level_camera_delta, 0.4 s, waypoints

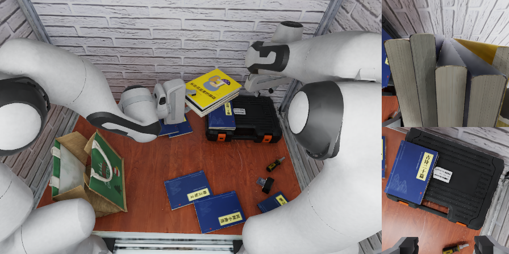R 322 589 673, -1 100 0, 94 0 34, 53. L 21 572 600, 93 4 36, 4 -100 1, 57. Camera 891, 2 78 63, 100 -3 0

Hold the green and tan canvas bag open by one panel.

R388500437499502499502 L345392471474509550459
